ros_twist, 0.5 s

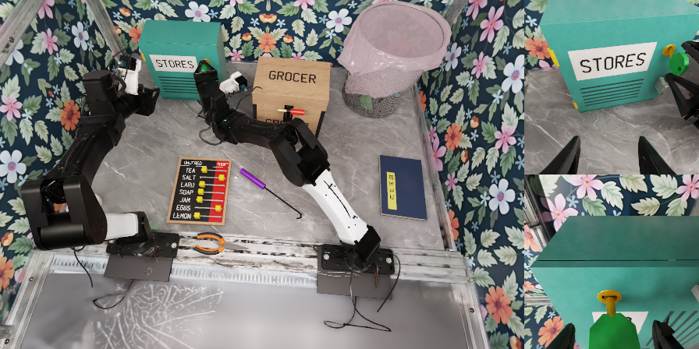R 498 175 194, 95 30 -2, -1 -2 -100, 62. L 390 318 218, 88 -19 -44, -21 -98 0, 49. Camera -197 -49 878, 46 3 -89, 7 -100 0

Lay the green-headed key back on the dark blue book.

right_twist: {linear: {x: 0.000, y: 0.001, z: 0.001}, angular: {x: 0.00, y: 0.00, z: 0.00}}
right_gripper: {position: 0.043}
left_twist: {linear: {x: 0.000, y: 0.000, z: 0.000}, angular: {x: 0.00, y: 0.00, z: 0.00}}
left_gripper: {position: 0.050}
